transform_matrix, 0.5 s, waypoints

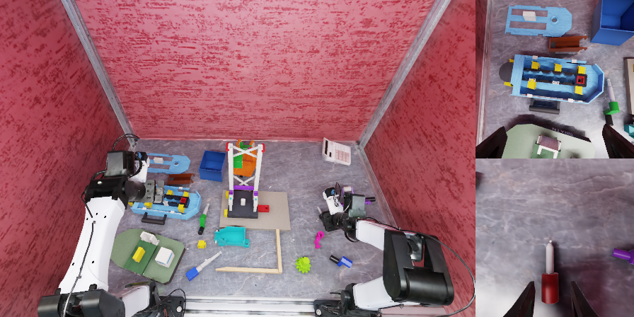R 324 -308 27, 57 15 -81, 26 -96 1, 36. L 298 334 229, 53 0 -85, 1 -100 0, 97. Camera -122 37 898, 65 1 -76, 2 -100 1
right matrix: 0.778 0.263 0.571 0.324 0.219 -0.965 0.145 -0.308 0.589 0.012 -0.808 0.027; gripper: 0.036
left matrix: 0.846 0.006 0.533 0.298 0.004 -1.000 0.004 0.334 0.533 -0.001 -0.846 0.229; gripper: 0.097

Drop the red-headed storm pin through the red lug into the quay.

right matrix: 0.780 0.273 0.562 0.322 0.221 -0.962 0.161 -0.305 0.585 -0.002 -0.811 0.017
left matrix: 0.847 0.005 0.532 0.298 0.004 -1.000 0.003 0.334 0.532 -0.001 -0.847 0.229
